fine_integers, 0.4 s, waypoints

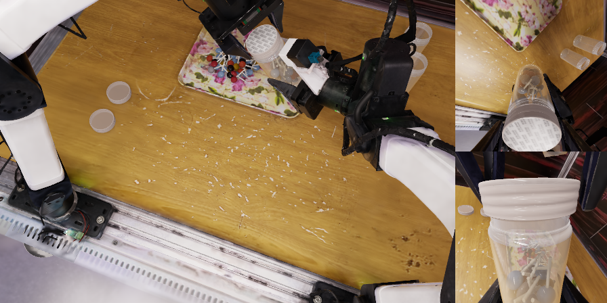R 321 -31 199, 36 89 -29, 91 -25 33, 55. L 305 11 275, 21 -45 -87, 70 -55 46, 56. Camera -97 -81 735, 40 15 -91, 34 -94 0
32094,-3117,19860,-15739,-15334,-14889,5506,30462,1095,27497,23865,10726,107,5559

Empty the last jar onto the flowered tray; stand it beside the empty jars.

32042,-3322,18917,-15732,-15442,-14898,1464,30159,1451,27705,23611,11489,-155,1492
